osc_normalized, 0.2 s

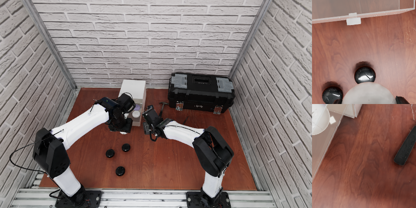R 366 -34 91, 58 18 -79, 28 -96 -1, 61. L 300 113 151, 16 -6 -99, -15 -99 3, 50. Camera -116 -48 884, 63 -1 -78, 1 -100 1

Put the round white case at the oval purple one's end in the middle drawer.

[-0.050, -0.078, -0.069, -0.004, -0.003, -0.034, -0.36, 0.166, 0.002, -0.040, -0.004, 0.013, 0.031, 0.12]
